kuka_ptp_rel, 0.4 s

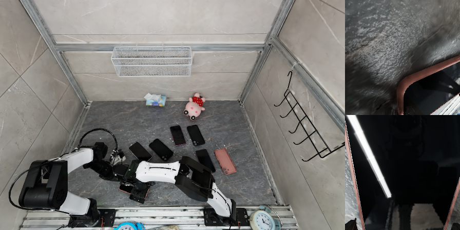R joints 74 123 92 -60 0 1, 115 79 22, -1 -2 -100, 95 -31 -1, 84. L joints -2 87 38 -53 32 20, 168 211 21, -19 -53 -83, -26 -79 56, 13. Camera -117 -57 888, 64 -1 -77, -1 -100 0

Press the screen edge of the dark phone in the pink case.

R: PTP_REL {A1 0.00, A2 -0.06, A3 -0.04, A4 0.00, A5 0.00, A6 0.00}
R: GRIP(85.2)
L: PTP_REL {A1 0.00, A2 0.00, A3 0.00, A4 -0.05, A5 0.00, A6 0.00}
L: GRIP(12.7)
